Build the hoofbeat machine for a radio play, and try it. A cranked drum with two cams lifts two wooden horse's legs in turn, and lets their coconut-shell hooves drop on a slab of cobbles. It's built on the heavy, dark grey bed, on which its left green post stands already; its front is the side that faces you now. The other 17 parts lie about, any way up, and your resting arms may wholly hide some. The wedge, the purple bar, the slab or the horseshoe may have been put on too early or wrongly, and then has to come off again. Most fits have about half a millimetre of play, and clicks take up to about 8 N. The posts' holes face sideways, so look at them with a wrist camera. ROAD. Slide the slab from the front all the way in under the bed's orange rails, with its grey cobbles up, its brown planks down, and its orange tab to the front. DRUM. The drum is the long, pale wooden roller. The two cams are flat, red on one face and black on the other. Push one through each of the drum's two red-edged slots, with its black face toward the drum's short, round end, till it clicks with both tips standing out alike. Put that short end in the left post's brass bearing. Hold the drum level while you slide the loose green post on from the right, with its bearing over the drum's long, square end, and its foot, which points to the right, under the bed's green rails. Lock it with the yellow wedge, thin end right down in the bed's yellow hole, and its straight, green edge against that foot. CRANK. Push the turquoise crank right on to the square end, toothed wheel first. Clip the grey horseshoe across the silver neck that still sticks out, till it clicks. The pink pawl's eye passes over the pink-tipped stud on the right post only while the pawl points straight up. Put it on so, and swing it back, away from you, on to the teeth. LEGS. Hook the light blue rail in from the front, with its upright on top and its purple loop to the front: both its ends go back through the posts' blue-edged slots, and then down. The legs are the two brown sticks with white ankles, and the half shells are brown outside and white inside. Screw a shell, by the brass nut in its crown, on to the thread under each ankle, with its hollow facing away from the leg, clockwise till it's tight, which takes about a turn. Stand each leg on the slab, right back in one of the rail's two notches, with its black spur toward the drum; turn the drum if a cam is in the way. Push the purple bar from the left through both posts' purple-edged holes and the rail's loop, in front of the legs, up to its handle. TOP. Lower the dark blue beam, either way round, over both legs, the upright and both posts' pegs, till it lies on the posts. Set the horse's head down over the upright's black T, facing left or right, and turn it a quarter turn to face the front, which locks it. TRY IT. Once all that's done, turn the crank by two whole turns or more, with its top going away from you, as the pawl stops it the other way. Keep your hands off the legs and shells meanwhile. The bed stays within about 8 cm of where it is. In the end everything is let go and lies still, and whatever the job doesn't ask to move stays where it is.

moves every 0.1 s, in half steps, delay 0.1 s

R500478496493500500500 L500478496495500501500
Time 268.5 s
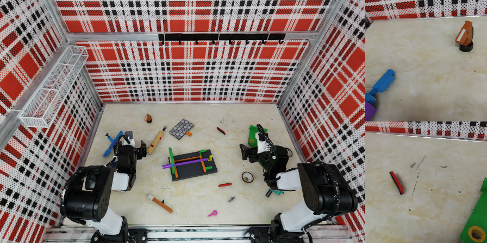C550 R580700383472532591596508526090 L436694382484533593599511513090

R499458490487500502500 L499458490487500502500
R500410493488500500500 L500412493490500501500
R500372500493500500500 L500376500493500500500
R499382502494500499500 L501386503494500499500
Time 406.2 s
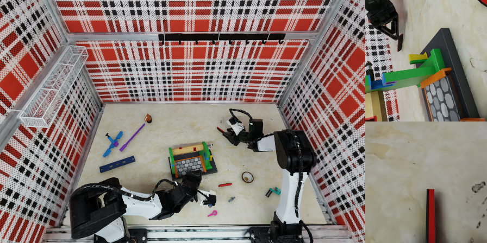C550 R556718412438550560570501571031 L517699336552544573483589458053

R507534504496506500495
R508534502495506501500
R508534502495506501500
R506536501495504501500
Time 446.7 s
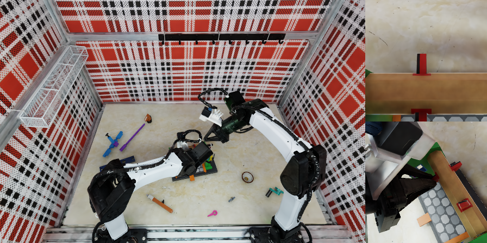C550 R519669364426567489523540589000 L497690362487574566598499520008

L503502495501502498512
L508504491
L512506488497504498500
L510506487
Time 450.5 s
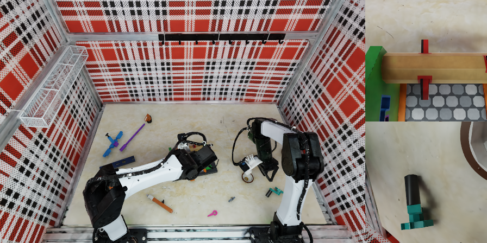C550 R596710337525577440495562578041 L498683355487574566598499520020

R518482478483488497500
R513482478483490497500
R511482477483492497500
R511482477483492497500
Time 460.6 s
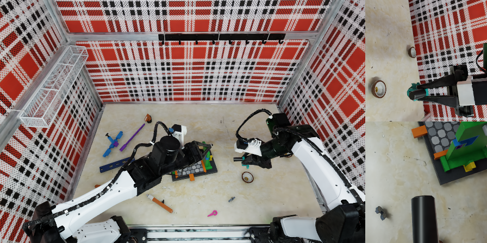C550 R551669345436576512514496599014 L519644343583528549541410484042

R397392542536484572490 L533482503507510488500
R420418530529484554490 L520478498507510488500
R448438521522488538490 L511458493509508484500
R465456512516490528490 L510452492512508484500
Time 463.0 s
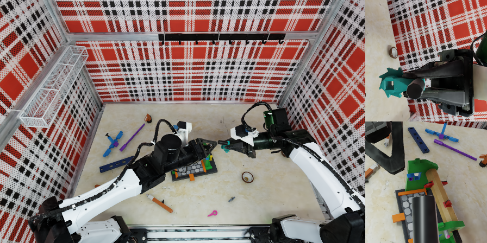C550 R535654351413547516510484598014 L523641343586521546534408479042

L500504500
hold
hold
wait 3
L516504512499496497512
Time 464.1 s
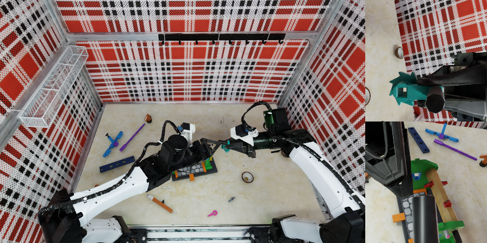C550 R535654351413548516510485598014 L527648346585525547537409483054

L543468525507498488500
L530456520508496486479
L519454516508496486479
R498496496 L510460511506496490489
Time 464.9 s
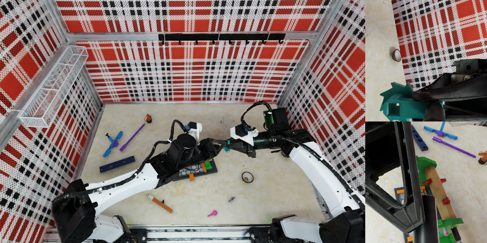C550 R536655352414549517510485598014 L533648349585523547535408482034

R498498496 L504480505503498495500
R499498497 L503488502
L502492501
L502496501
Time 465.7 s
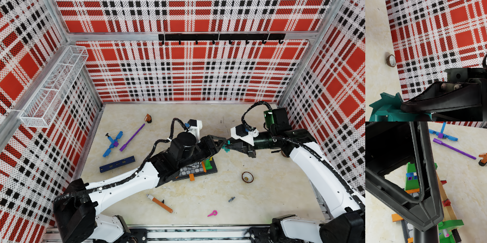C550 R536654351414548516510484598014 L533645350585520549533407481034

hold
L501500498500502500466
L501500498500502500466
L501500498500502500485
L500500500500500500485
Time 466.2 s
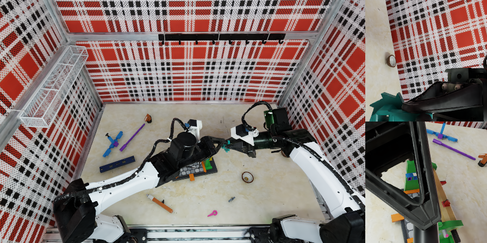C550 R536654351414547517510484598014 L533645350585520549533407481015

L500500500500500500485
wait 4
R500502500498500499524
R500502500498500499524
R500502500498500499519
hold
hold
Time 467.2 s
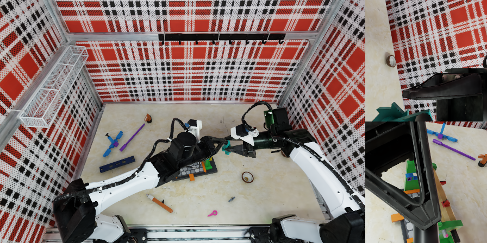C550 R536654351414547517510484598037 L533645350585520549533407481015

hold
R525492489
R550482478497498498500
R559474479494500499500
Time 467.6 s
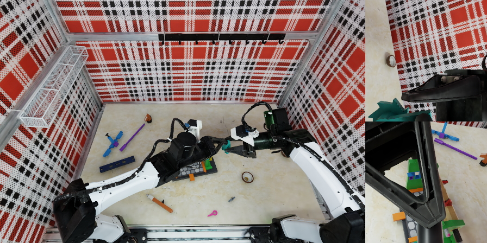C550 R537654350414548516509485598037 L533645350585520549533407481015

R557466482493502500500
R535490488477508500509 L476492486501500510490
R524516498462518501509 L453484473504498521490
R521546508438536499505 L416466449515498546490
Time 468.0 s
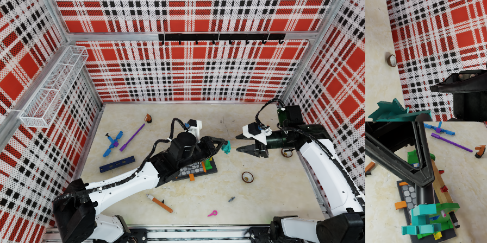C550 R545651349415550517513488598043 L532645350585522549534408481015

R527564518420552497500 L391446434527496565490
R534588522404566495500 L391458434542500587490
R539602525394574491500 L394496443547502606490
R542606527396578488500 L414548461548504621490
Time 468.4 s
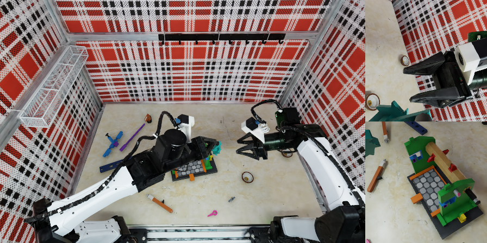C550 R549661350419557515537529588045 L520627338578531554555425463015

R542604527399580487500 L427578474548506628490
R540598526409578486500 L443586483548512628490
R540592523416574486500 L450580490548516623490
R530578520434562487500 L458576496548520621490
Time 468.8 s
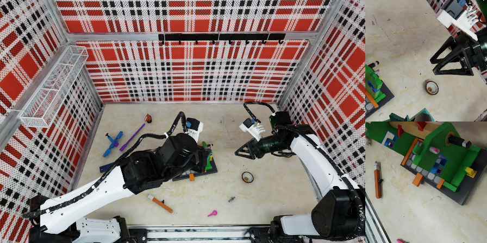C550 R553675351427567512563560549045 L518634332559555559579474445015

R521568519447550488500 L465572500548524616490
R504560514468530491500 L474576505546528615490
R489556510483516493500 L481578509544530614490
R490542506492508493500 L489584515544534614490
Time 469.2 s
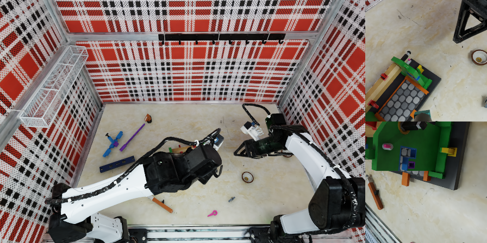C550 R554683352431572510571565525045 L520643330541565564572519433015

R496526507497504494500 L497584517543536613490
R505514512499506495500 L507590523540538614490
R508514510499504495500 L516590528541538612490
R508514507499504495500 L526598534539540611490
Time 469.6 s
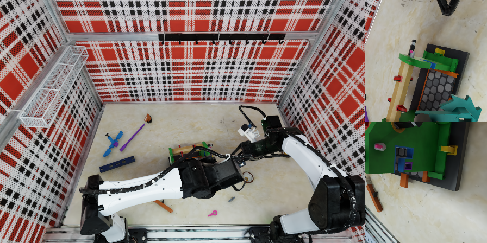C550 R552685352431572510572566523045 L527659331521569569536560429015

R509514505499502495500 L533604538538542610490
R507512504499502495500 L547606546534538601490
R506510501 L557606554533534591490
R504506500 L557596554526526571490
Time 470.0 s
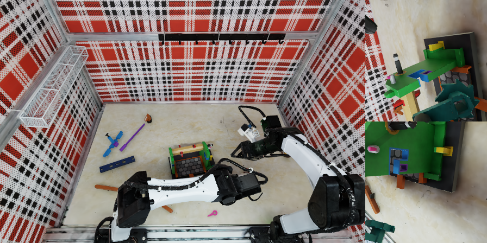C550 R553687353433573510573564522045 L538684336501564577480575437015

L553584552520518553490
L536560542516508537490
L521540535513502526490
L496518527511498520490
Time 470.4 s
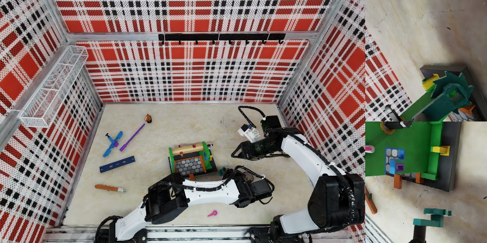C550 R553687353433574510574564522045 L548697340498561580462573444015

L481504521509496517490
L472498516510496515490
L470496515508494514490
L471498513508494514490
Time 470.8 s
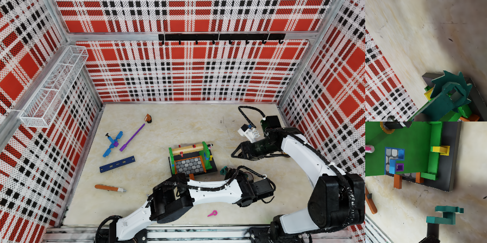C550 R553687353433574510574564522045 L551699342498560580460573445015

L470500512507494516490
L471500511505494515490
L475504506505496512490
L485504503502498508490
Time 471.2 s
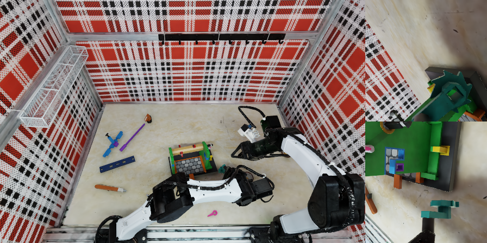C550 R553687353433574510574564522045 L548698344494557582458573447015

L491506499
L495508497
L497508498
L499508497
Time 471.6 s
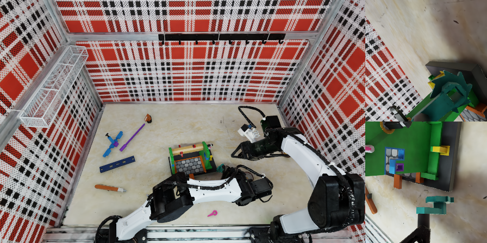C550 R553687353433574510574564522045 L547698344493556583457573447015

L499506497
L499506497
L499504497
L499504497
L499504497
hold
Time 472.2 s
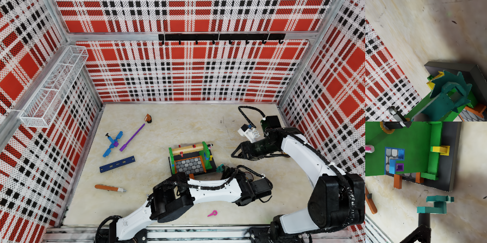C550 R553687353433574510574564522045 L547699344493556582457573447015

hold
hold
hold
R487510506502500501513
R475522511502502501513
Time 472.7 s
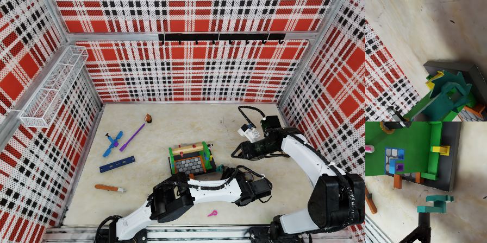C550 R553687353433574510574564522051 L547699344493556582456572447015

R466530515503502502507
R461532519
R466530522504502500500
R468526523505504499500
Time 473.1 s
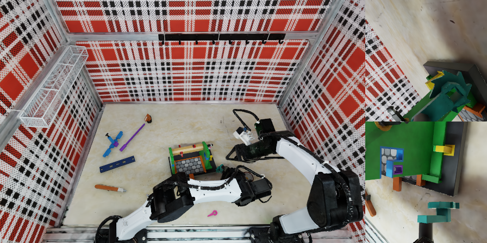C550 R548693352432573509573565522058 L547699344493556582456572447015

R474526517
R477526512504502498500
R486516513504502498479
R492508514504502498479
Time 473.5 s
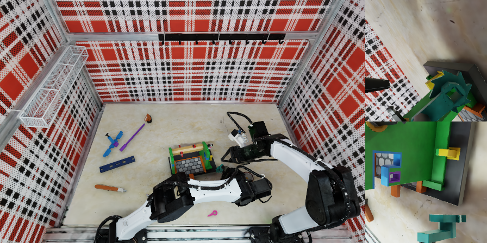C550 R544697353432573508573565522048 L547699344493556582456572447015

R497502512504502498489
R498500511
R498500508
R498500508
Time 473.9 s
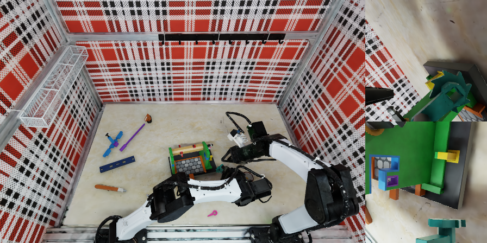C550 R544697353433574509573564522037 L547699344493556582456572447015

R499498506
R500498504
R500498504
R501496503
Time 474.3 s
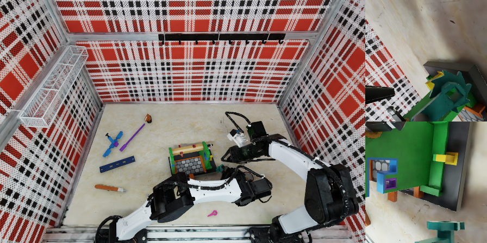C550 R544698354433574510574564522037 L547699344493556582456573447015

R499496502
R499496502
R499496502
R499496502
R499496502
R499496502
R499496502
R499496502
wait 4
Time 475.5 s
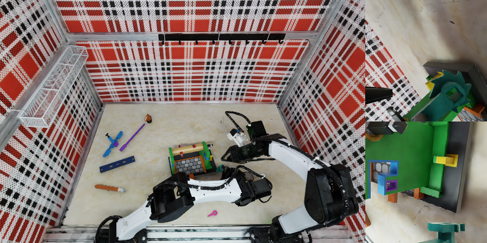C550 R544697354433574510574563523037 L547699344493556582457572447015

R500500500500500500462
R500500500500500500462
R501500498500500500484
hold
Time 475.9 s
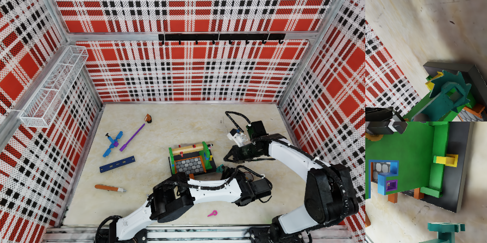C550 R544697354433574510574563523000 L547699344493556582457572447015

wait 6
R500500500500500500540
R500500500500500500540
R500500500500500500532
R500500500500500500508
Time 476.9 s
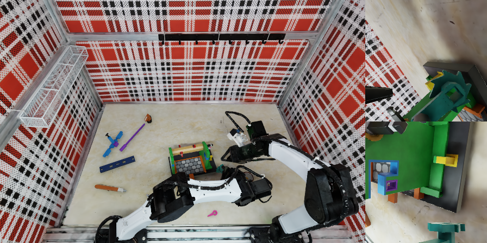C550 R544697354433574510574563523042 L547699344493556582457572447015

hold
hold
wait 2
R515488495
R528476488497500501500
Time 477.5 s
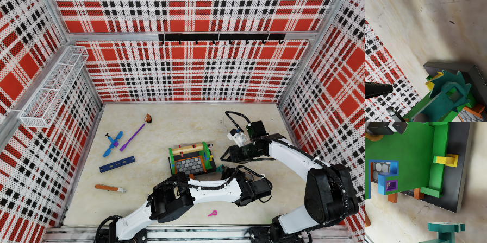C550 R544697354433574510574563523045 L547699344493556582457572447015

R539462486
R542448488
R535446492
R526450495504498505500
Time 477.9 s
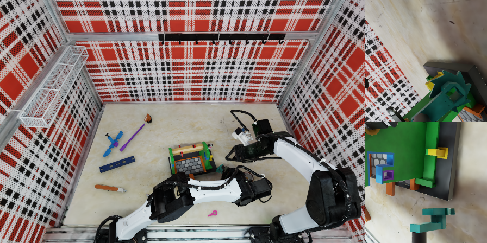C550 R550693353435575510575562521045 L547699344493556582457572447015

R513466494501498505500
R505478491500498504500
R498484492500496504500
R499486495501498505500
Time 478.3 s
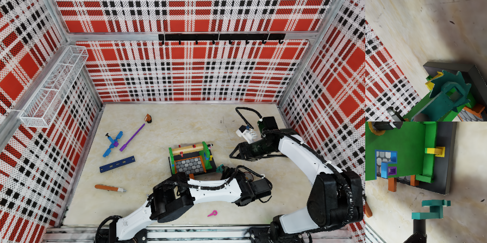C550 R553690353435576510576562521045 L547699344493556582457572447015

R497486498503498506500
R497486498503498506500
R498488499501498505500
R498490499
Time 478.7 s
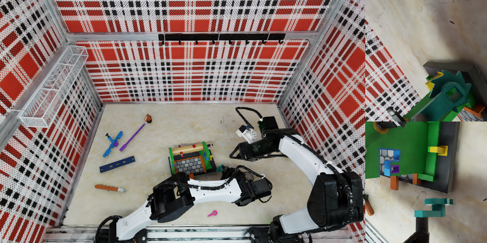C550 R552689353434575510574563522045 L547699344493556582457572447015

R500494500
hold
hold
hold
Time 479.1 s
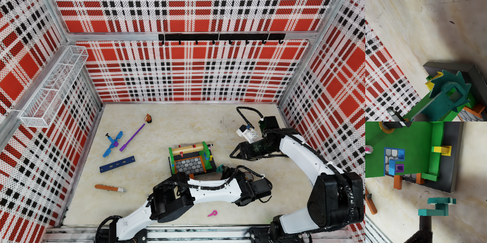C550 R552688353433574509574564522045 L547699344493556582457572447015

hold
R484514507503502499512
R470528512504502500512
R461540514504502500507
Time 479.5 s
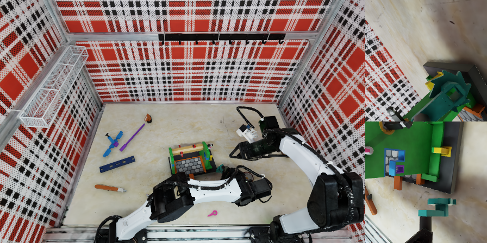C550 R552688354433573511573564523054 L547699344493556582457572447015

R458552508
R466556503497502498500
R472558500493504496500
R484554500491504495480
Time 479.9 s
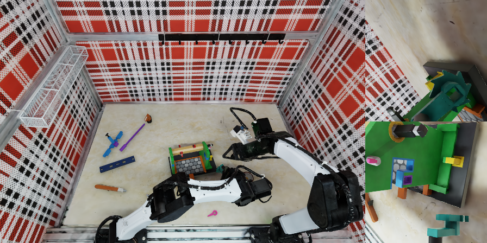C550 R545691354431572512572565526057 L547699344493556582457572447015

R494546499492504493480
R502538501492504493488
R503536499493504491500
R504536498493504491500
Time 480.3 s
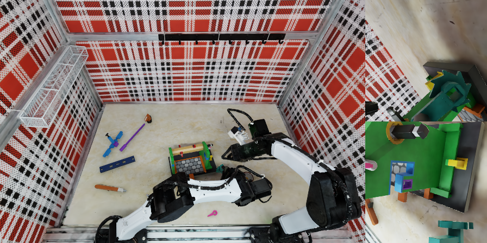C550 R543693354431571511571565525038 L547699344493556582457572447015

R504536498493504491500
R502532497494502494500
R502520497496502495500
R502508501
